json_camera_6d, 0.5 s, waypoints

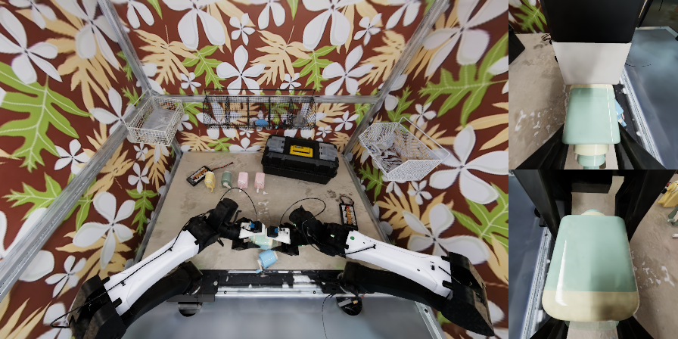R 78 286 628, -70 41 58, 6 -78 62, 52. L 12 264 607, 81 41 41, -7 77 -64, 54. Camera 795, 0 -63 -78
{"right": {"position": [0.078, 0.286, 0.628], "rotation": [-0.710, -0.470, -0.525, 0.059, -0.782, 0.621], "gripper": 0.052}, "left": {"position": [0.012, 0.264, 0.607], "rotation": [0.575, -0.489, -0.656, -0.072, 0.768, -0.636], "gripper": 0.054}}

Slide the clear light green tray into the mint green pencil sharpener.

{"right": {"position": [0.090, 0.288, 0.627], "rotation": [-0.643, -0.524, -0.559, 0.087, -0.775, 0.625], "gripper": 0.073}, "left": {"position": [0.012, 0.264, 0.608], "rotation": [0.575, -0.489, -0.656, -0.072, 0.768, -0.636], "gripper": 0.013}}
